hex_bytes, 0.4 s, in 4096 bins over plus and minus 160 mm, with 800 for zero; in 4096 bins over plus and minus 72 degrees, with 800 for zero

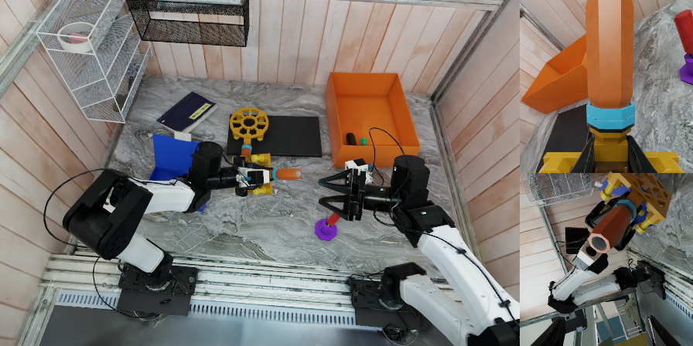R 159 663 353, -95 21 23, 14 95 -26, 66. L 33 749 452, 94 25 25, 7 56 -83, 22. Camera 894, 1 85 52, 100 -1 0

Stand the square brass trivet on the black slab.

8077FF8E78048037F94678FB7217DE89B94DB1CFFF
